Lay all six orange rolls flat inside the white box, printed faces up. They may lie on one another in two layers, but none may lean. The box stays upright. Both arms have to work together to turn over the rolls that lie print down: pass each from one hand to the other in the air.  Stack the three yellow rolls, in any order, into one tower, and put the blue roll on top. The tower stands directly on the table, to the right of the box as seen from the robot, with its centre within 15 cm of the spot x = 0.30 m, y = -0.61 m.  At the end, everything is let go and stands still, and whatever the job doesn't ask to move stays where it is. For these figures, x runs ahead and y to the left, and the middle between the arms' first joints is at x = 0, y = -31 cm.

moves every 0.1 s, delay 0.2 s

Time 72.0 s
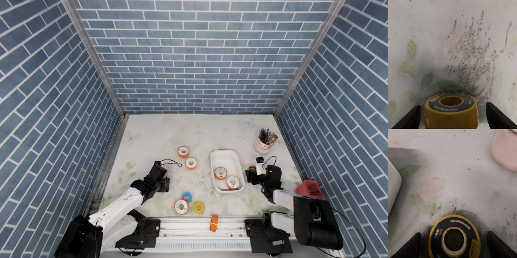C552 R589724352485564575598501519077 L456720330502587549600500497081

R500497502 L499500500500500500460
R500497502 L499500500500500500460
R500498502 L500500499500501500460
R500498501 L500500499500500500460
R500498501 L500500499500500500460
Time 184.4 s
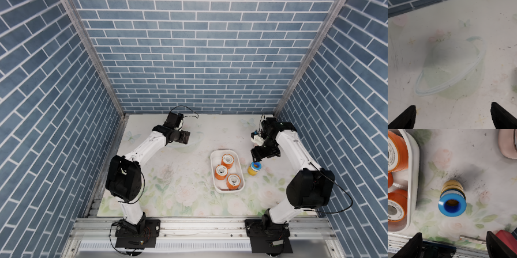C552 R590690352499600499594501535075 L481689388519580556596499470092

hold
hold
hold
hold
hold
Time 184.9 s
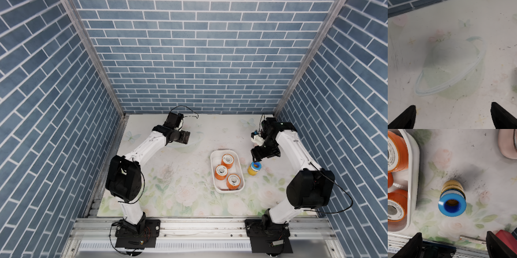C552 R590690352499600499594501535075 L481689388519580556596499470092

hold
hold
hold
hold
hold
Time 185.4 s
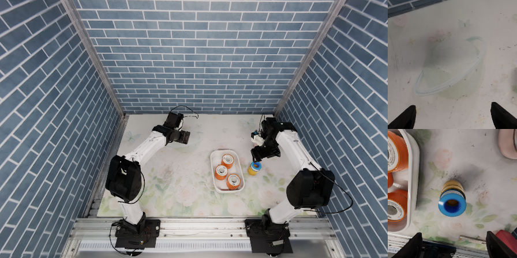C552 R590690352499600499594501535075 L481689388519580556596499470092

done
